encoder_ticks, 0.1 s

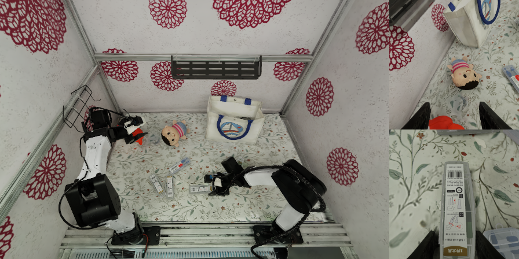R joints 37 100 37 -2 -36 -46, 203 -27 16, -5 69 -72, 100 5 -2, 49. L joints 18 88 75 -36 53 75, 399 296 267, 63 -64 -45, -77 -42 -47, 58. Camera -128 59 886, 64 -1 -77, -1 -100 0
2467,3181,2474,2026,1637,1527,49,2252,3051,2898,1636,2654,2900,58

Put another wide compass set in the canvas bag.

2467,3199,2472,2049,1632,1520,49,2252,3051,2898,1636,2654,2900,58
